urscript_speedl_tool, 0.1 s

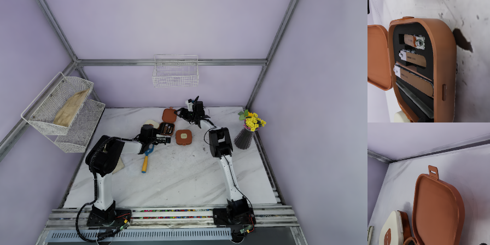R -38 818 742, -83 34 45, 50 80 32, 68. L -164 853 607, 31 55 77, -13 83 -54, 0. Camera 883, 0 78 63, 100 0 0

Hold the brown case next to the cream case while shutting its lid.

speedl(in_tool([0.002, -0.002, -0.002, 0.00, 0.00, 0.00]), a=5) # right
rq_move(71) # right
speedl(in_tool([0.000, 0.000, 0.000, 0.00, 0.00, 0.00]), a=5) # left
rq_move(255) # left
